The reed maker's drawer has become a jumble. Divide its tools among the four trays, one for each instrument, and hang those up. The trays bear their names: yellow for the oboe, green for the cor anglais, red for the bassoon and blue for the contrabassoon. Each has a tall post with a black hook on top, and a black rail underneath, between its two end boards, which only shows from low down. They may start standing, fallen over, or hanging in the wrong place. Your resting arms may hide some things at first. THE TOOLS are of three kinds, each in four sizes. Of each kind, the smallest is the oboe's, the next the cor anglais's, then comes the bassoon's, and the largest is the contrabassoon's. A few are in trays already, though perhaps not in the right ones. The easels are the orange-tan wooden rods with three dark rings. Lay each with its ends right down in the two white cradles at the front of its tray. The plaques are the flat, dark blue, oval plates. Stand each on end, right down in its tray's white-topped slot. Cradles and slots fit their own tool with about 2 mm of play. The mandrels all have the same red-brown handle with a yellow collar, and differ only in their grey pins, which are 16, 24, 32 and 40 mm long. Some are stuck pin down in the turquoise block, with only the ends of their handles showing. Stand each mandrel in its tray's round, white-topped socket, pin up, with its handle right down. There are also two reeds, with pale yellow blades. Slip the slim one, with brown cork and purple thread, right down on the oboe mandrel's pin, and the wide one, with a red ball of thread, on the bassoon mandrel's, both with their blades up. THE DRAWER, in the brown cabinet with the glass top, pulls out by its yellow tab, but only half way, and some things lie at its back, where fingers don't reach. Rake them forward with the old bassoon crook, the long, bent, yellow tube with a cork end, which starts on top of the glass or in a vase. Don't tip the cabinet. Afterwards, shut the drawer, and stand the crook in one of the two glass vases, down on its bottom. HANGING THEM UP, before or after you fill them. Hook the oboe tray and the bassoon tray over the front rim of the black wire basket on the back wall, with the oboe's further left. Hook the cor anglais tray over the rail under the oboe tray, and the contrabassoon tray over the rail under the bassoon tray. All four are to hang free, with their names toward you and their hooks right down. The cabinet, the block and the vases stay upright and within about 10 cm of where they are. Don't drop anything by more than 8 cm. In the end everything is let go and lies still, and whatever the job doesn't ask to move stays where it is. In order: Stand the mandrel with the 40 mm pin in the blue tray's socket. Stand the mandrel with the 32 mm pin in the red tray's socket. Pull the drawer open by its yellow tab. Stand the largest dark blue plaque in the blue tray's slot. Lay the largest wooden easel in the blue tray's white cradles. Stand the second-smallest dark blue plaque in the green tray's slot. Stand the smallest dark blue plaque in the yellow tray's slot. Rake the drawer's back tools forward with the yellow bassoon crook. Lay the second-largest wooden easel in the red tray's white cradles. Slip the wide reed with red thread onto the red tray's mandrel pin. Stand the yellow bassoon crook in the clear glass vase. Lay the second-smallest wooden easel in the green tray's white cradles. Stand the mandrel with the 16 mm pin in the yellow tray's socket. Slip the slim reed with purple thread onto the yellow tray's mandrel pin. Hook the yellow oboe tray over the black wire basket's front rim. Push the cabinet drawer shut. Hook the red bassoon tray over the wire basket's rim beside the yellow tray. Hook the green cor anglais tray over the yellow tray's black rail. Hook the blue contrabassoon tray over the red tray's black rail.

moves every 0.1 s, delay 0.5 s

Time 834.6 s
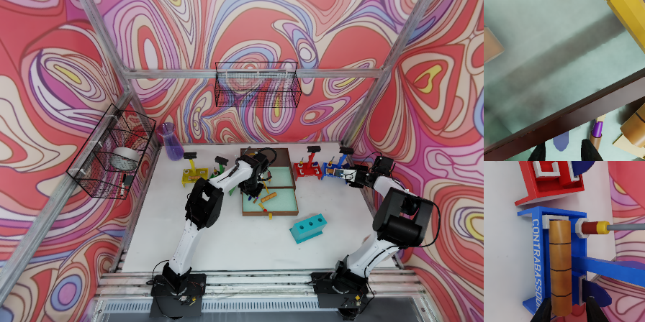C550 R623698395485567573518429568028 L508712371505600504587498450026

L499506500
L499502500
hold
L499500500500500500483
L499500500500500500483
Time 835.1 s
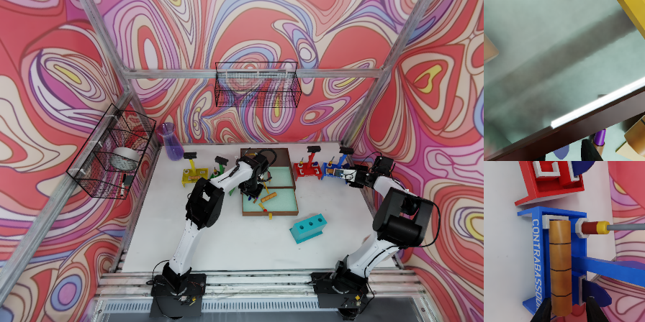C550 R623698395485567573518429568028 L508715371504600504587498450026

L500500500500500500491
hold
hold
hold
L500500499500500500505
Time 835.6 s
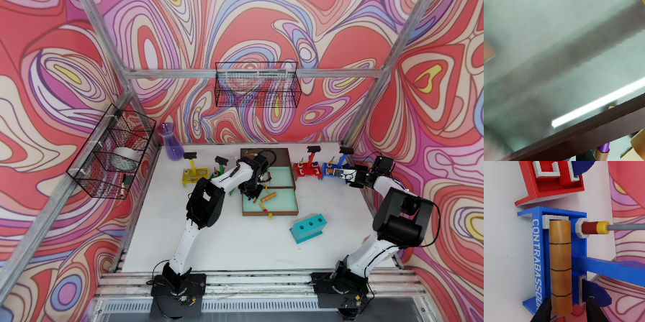C550 R623698395485567573518429568028 L507715371504600504587499450013

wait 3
L500494499
L500488499
L500473499
L500457499
L492453490501497499500
L482459477499493500500
L472465465498491502500
L470468465499488501500
L470472468501486500500
L469478470502485500500
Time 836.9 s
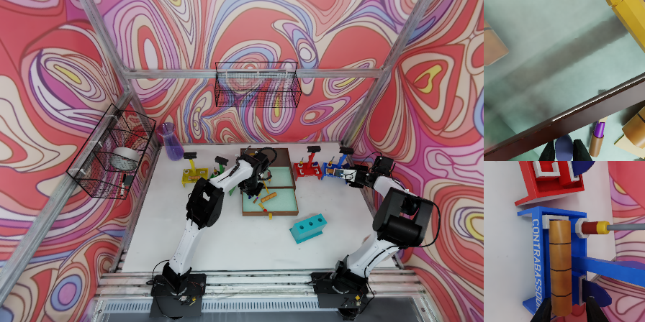C550 R623698395485567573518429568028 L508709372504600505587499450013

L470488474503483500500
L470495477504483500500
L471499479505482499500
L473504482506482498500
L475506485507482497500
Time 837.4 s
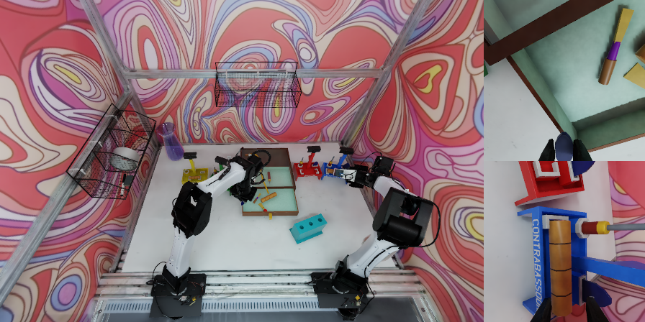C550 R623698395485567573518429568028 L496703356499600498592500460013

L477509487508483497500
L487503496508487497500
L490503498508488496500
L491504501509488495500
L488506498508488496500
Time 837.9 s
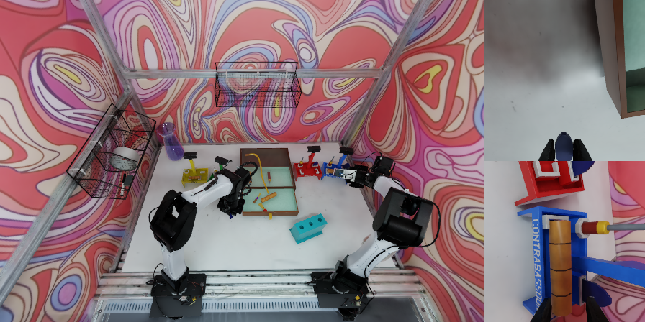C550 R623698395485567573518429568028 L483709342497600496597502478013

L490504498507489496500
L495501502507491496500
L496499504506492496500
L499495506506494497500
L501495507505496497500
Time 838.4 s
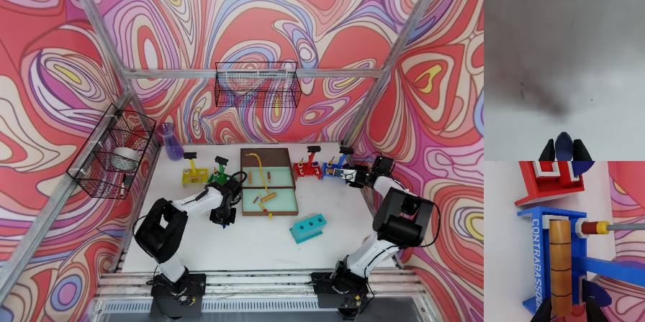C550 R623698395485567573518429568028 L475716335499600499600501492013

L502496508505497498500
L502499507504497498500
L501499507504497499500
L501500506503498499500
L501501505503498499500
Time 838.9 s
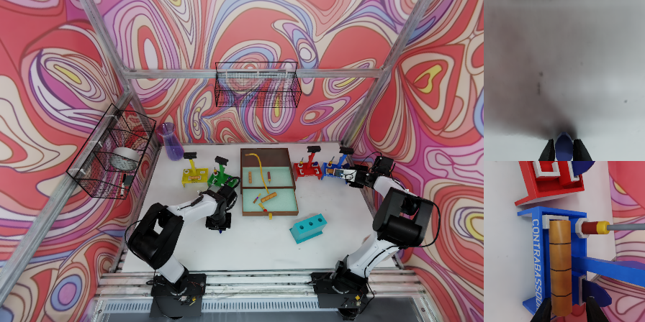C550 R623698395485567573518429568028 L473720333500600501600500498013

L501500505502498499500
L500500505502498499500
L500500505
L500500505502498500500
L500500505502498500500
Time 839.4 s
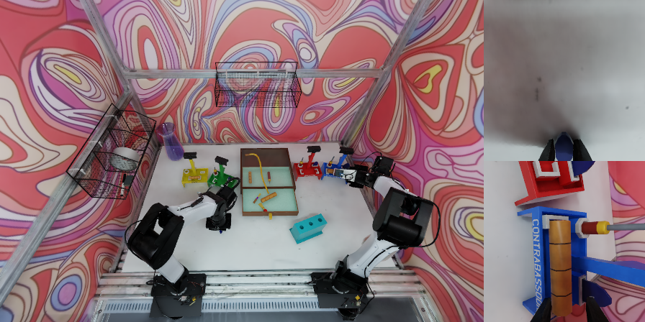C550 R623698395485567573518429568028 L473721334501600503600499498013

L500500505502498500500
L500500505
L500500503
L500500503
L500500502
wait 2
L500500502501500500517
L500500501501500500517
L498500501501500501511
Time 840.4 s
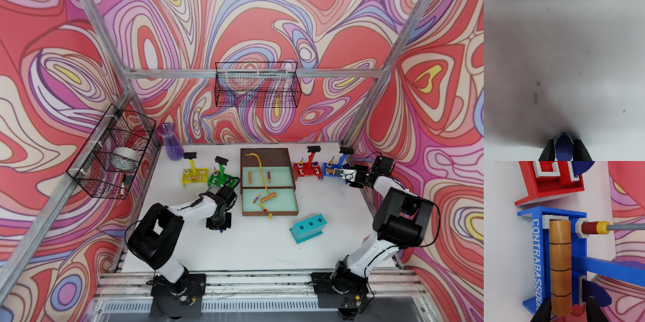C550 R623698395485567573518429568028 L473721334502600504600498499013

L495501499
L495501499
L495501499
L495494499
L495487499
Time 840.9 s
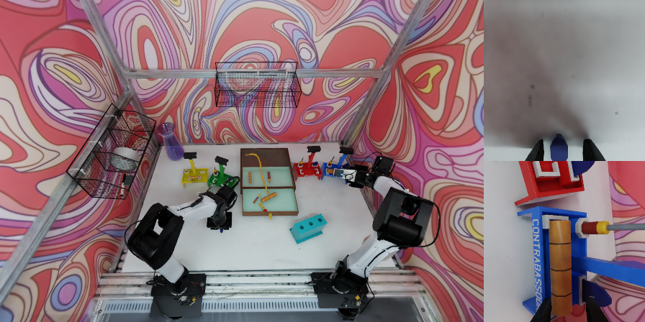C550 R623698395485567573518429568028 L474721335504600504600496500029

L495483501493500502500
L496480505487500502500
L499478507481501501500
L500481501476503500500
L498482492473505500500
L498481489472505499500
L498483485478505499500
L499485483485504499500
L499486480490504499500
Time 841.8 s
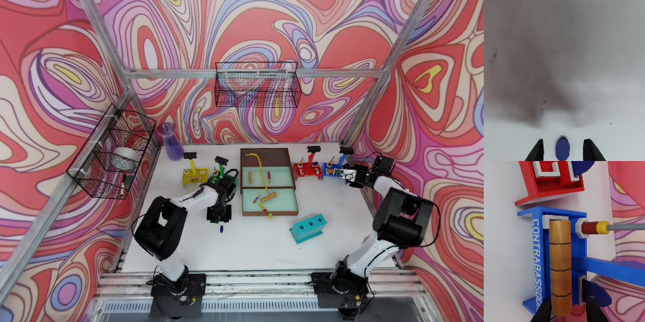C550 R623698395485567573518429568028 L474717342502600494600498504029

L500487485493503499500
L501488489495503499500
L502489491496502499500
L502490493497502499500
L502492495
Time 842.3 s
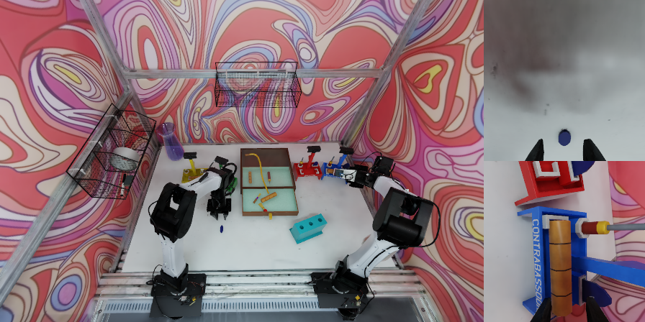C550 R623698395485567573518429568028 L473715342501596473600500503029

L501495497
L501496499
L501497500
L501498501
L501498501
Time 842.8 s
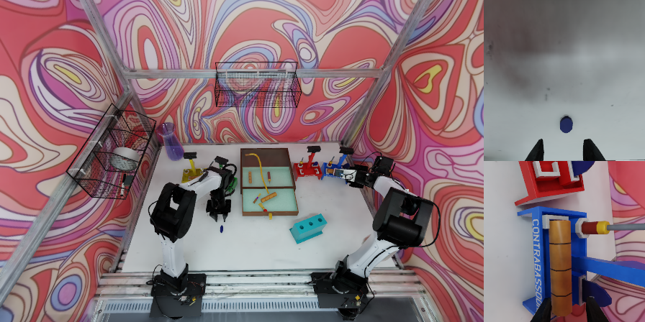C550 R623698395485567573518429568028 L473713340501595469600499501029

L501499501
hold
hold
hold
hold
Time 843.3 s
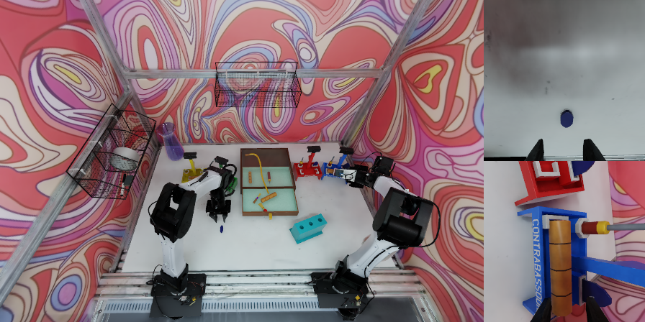C550 R623698395485567573518429568028 L473712339501595468600499501029

hold
L501508497
L502514493
L501513493
L501514493
L502512496501499500500
L502513494
L502511495
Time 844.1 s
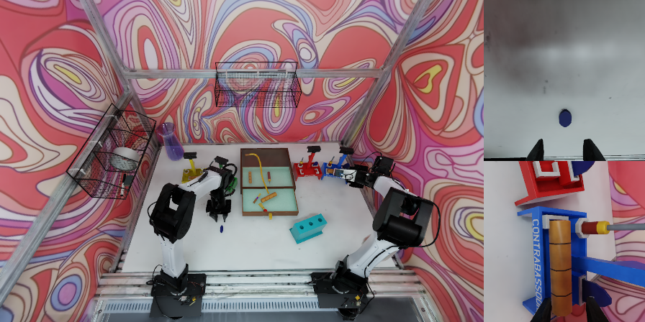C550 R623698395485567573518429568028 L473713338501595469600499500029

L501511496
L500510497
L500511497
L500511497
L501509497
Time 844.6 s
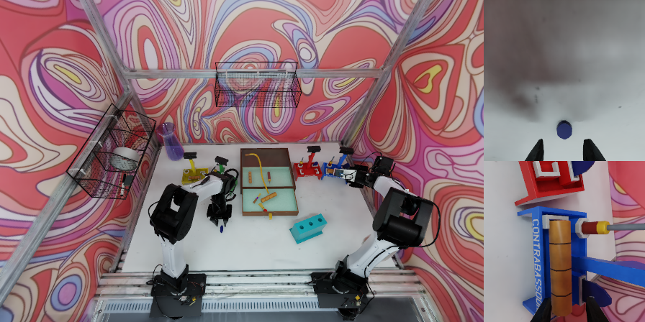C550 R623698395485567573518429568028 L473718335500595469600499498029

L500506498
L500504498
L500504498
L500504498
L500504498
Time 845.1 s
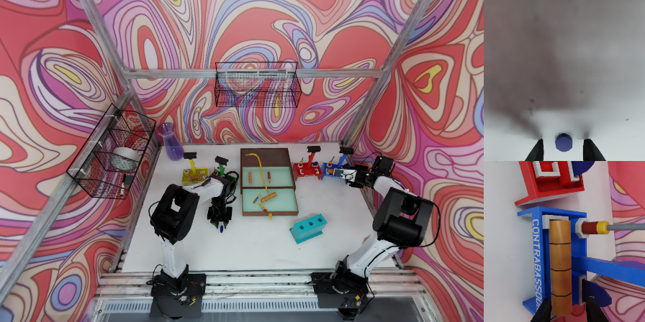C550 R623698395485567573518429568028 L473720335501595470600499498029

L500504498
L500504498
L500504498
L500504499
L500504499
L500504499
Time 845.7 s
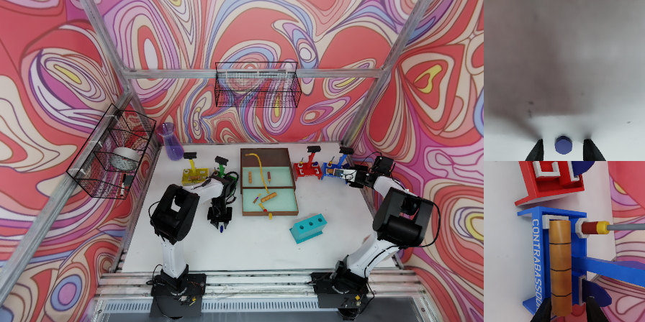C550 R623698395485567573518429568028 L474720335501596470600499499029

L500504499
L500504499
L500504499499501500480
L500504499499501500480
L499502499499501500489
L499502499
L499502500
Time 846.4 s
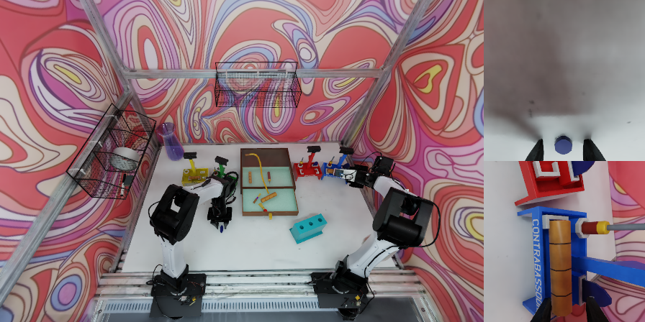C550 R623698395485567573518429568028 L474720335501596471600499500029

L499502499
L499502499499501500505
L499502499
L499502499
L499502499
L499502499
L499502499
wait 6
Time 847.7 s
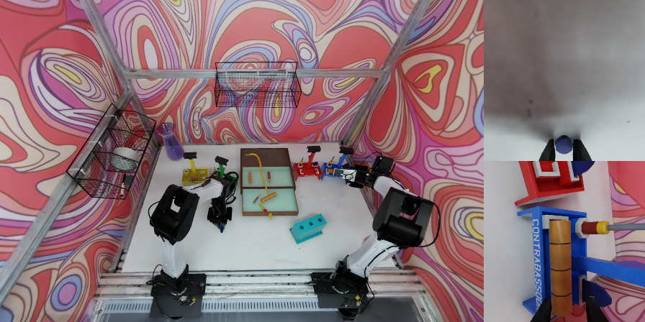C550 R623698395485567573518429568028 L474720334501596470600498500013

hold
L500495500
L499489500
L499474499
L499458499
L495450510508499501500
L490448519517499500500
L485451524524499501500
L481455529528498502500
L479462531529498503500
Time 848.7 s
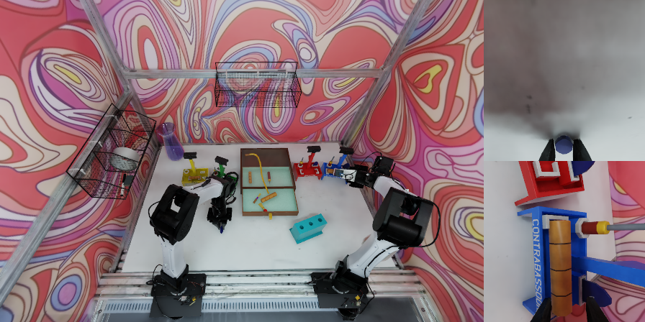C550 R623698395485567573518429568028 L474718334501595468600499499013

L479467532530498503500
L479470533531498503500
L480470535533498502500
L481470537534498502500
L482470539535498502500
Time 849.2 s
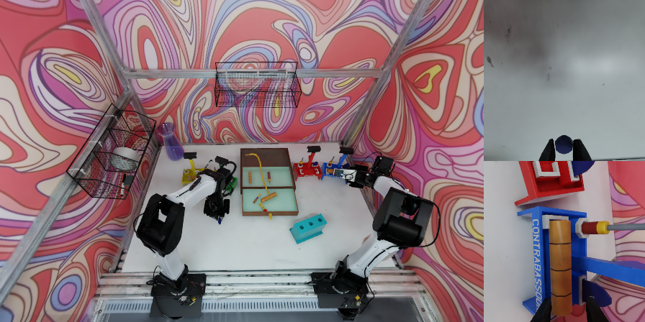C550 R623698395485567573518429568028 L470704341503600492600497499013

L483470542536498501500
L482471543537497501500
L482470545537497501500
L483468547538497501500
L484466549539497500500
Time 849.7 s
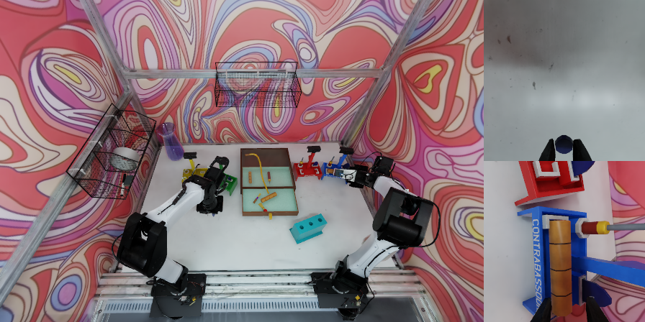C550 R623698395485567573518429568028 L464700348501598522600499499013

L484464551540497500500
L484462553541497500500
L485459555542497500500
L486457555541497500500
L487454555541497499500
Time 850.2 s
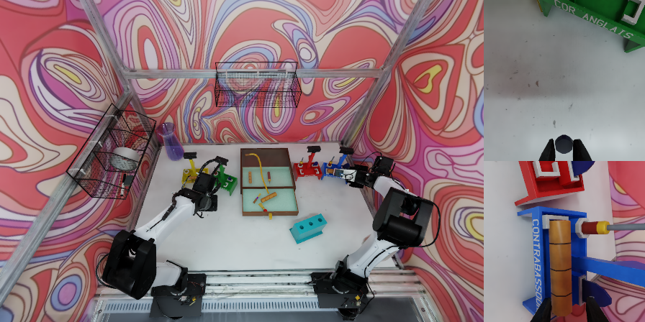C550 R623698395485567573518429568028 L458701356500588548600500500013

L488453553538497499500
L488456550536497499500
L489455546534497499500
L490454543532498499500
L491454540531498499500
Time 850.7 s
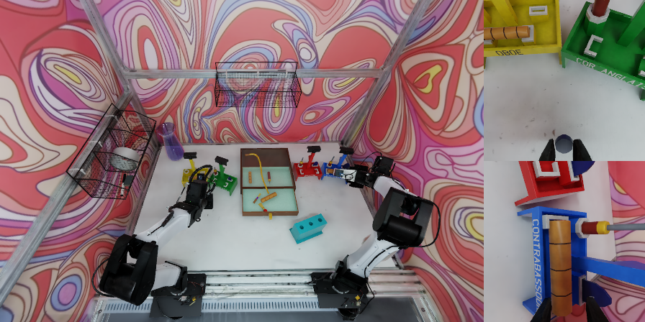C550 R623698395485567573518429568028 L453702369500566575600500500013

L492453538530498498500
L493455536528499498500
L492456535527499498500
L493458535524499498500
L495460536520499498500
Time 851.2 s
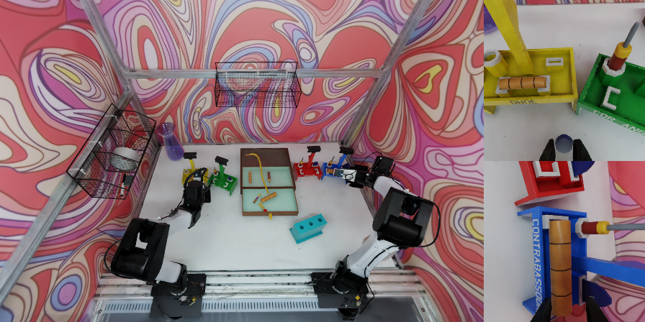C550 R623698395485567573518429568028 L449702380497550587600501502013

L497459537517499498500
L498459535515499498500
L497462530513499499500
L497466523512499499500
L497470520510499499500
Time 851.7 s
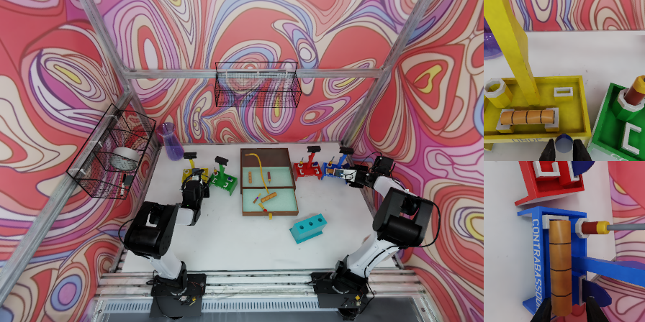C550 R623698395485567573518429568028 L446703390497538592600501503013

L497472519509498499500
L496472520509498499500
L496474519508498499500
L496477518507498499500
L496476516507498499500
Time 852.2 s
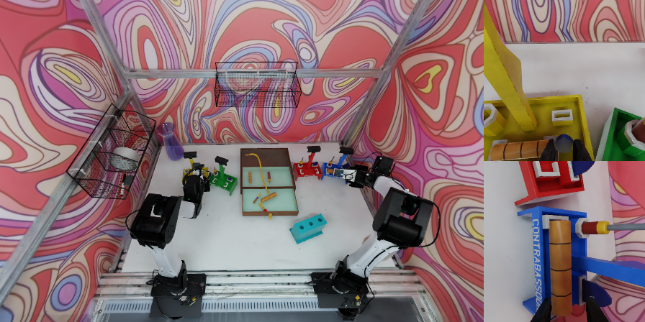C550 R623698395485567573518429568028 L447702396498536593600500502013

L496475514508499499500
L496472512509499498500
L496472512509498499500
L497471512509498499500
L497471512509498499500
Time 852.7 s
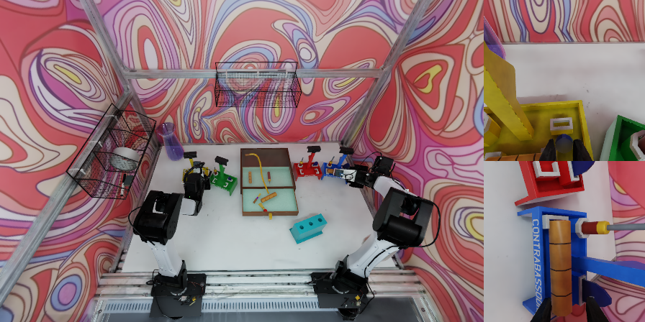C550 R623698395485567573518429568028 L447703399498537593600500502013

L497473511508498499500
L497479507507498499500
L497484504505499499500
L498487502504499499500
L499489501503499499500
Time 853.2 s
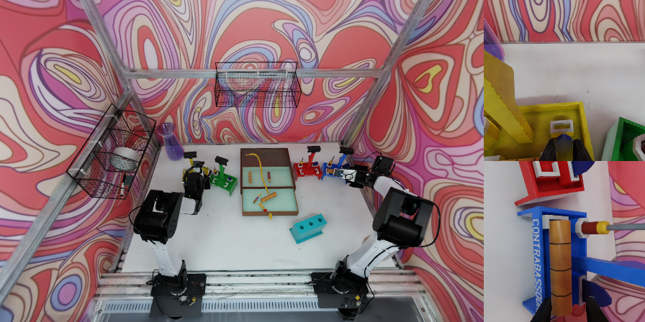C550 R623698395485567573518429568028 L447701401498535594600500502013

L500491501
L500494501
hold
hold
hold
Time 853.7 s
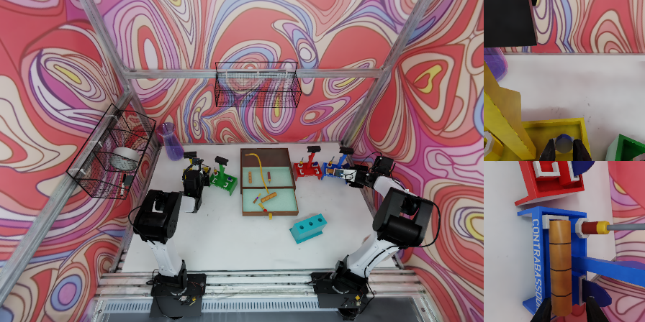C550 R623698395485567573518429568028 L446698402498531595600499503013

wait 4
L501504501500499500500
L501507502501497500500
L501509503502496500500
L501511503501496500500
L503513502
L502512501
L502511501
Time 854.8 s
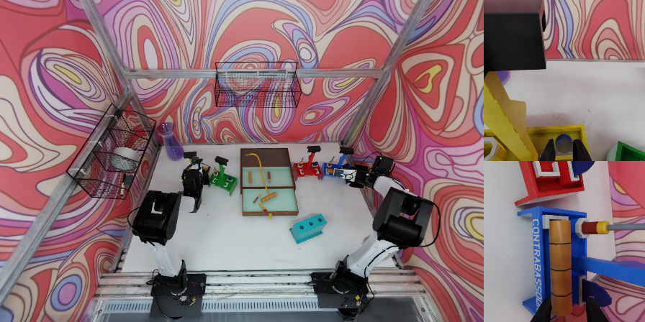C550 R623698395485567573518429568028 L445696402495528596600498505013

L503511501
L503512501
L503512500
L502508500
L501503500
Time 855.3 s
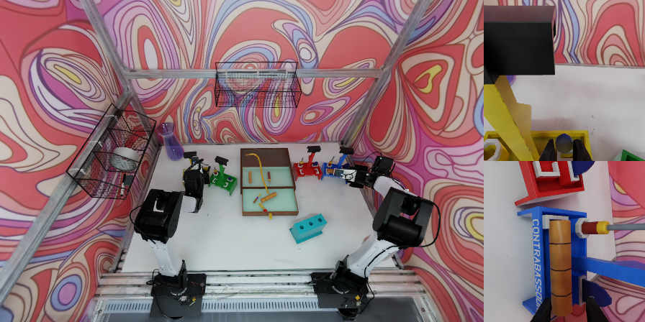C550 R623698395485567573518429568028 L445696403492526596600498509013

hold
hold
hold
L501503500
L502506500
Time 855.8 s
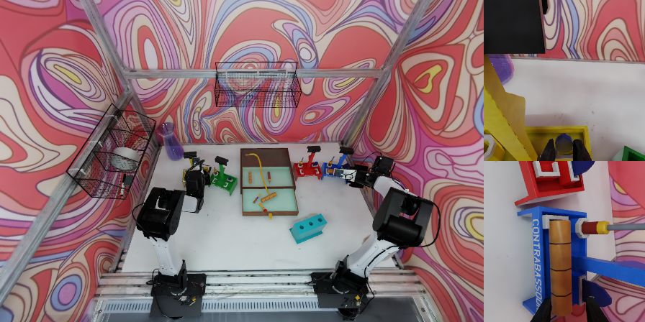C550 R623698395485567573518429568028 L446699403493528596600499508013

L501506500
L500507500
L499505499
L499504499
L499503499
L499503500
L498504500
L498504500
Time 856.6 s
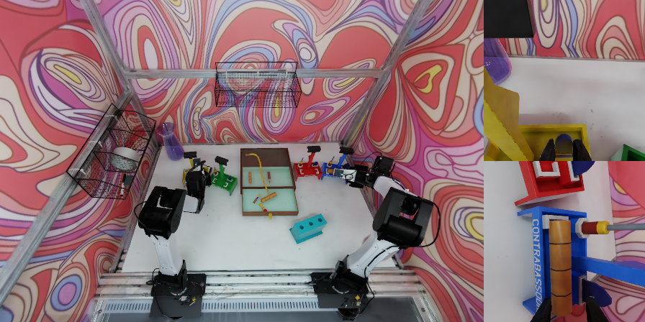C550 R623698395485567573518429568028 L446700404493528596600499508013

L499504501
L498505501
L498506501
L498505500
L498502500
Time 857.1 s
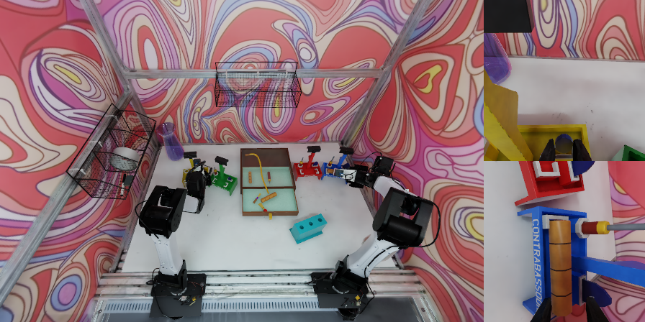C550 R623698395485567573518429568028 L446701404493528596600499508013

hold
L498501500
L498502500
L499501500
hold
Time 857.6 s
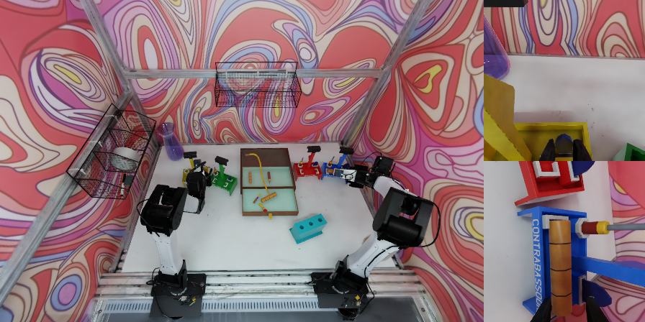C550 R623698395485567573518429568028 L446702404493528596600499508013

L499502499
L498502499
L499502499
L499502499
L499503499499501500514
L499503499499501500509
L499503499
L499502499
L499502499
L500502499
L500502499
L501496493
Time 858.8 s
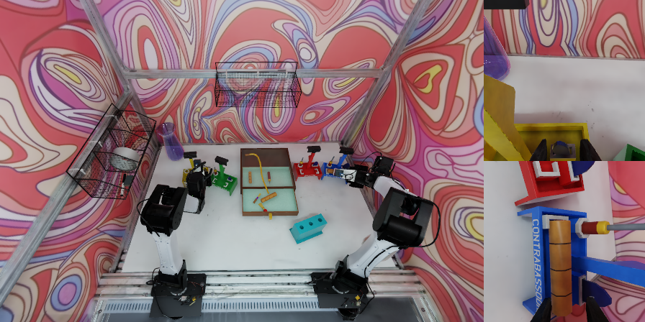C550 R623698395485567573518429568028 L446702404493527596600499508022

L502489487
L502487483
L503482483
L503485485
L503490487
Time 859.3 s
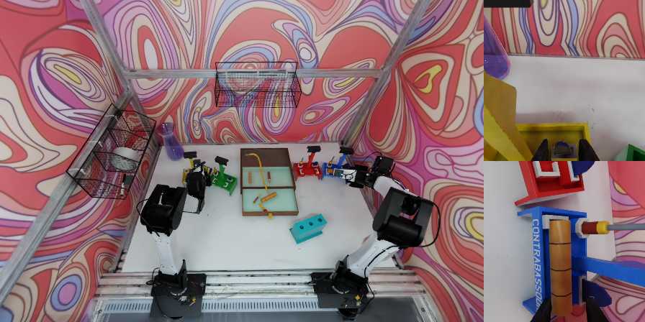C550 R623698395485567573518429568028 L446703404493528596600498508022

L504492488
L505491489
L505489489
L504489489
L503490492
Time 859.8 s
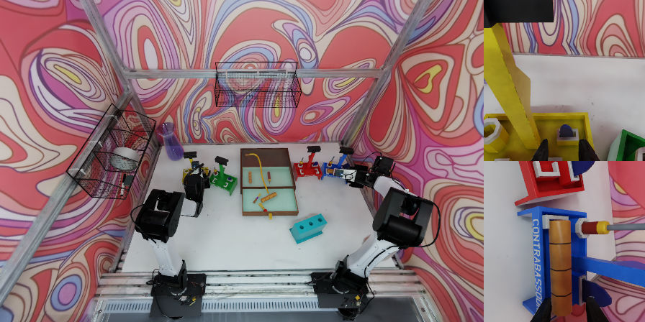C550 R623698395485567573518429568028 L445700398493528596600498507022

L502492495
L502493497
L502493497
L502493497
L502493497
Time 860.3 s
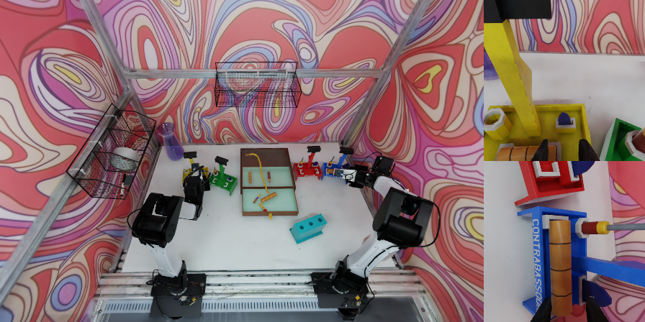C550 R623698395485567573518429568028 L446699395494529596600499507022

L502494497
L501497498
hold
hold
hold
hold
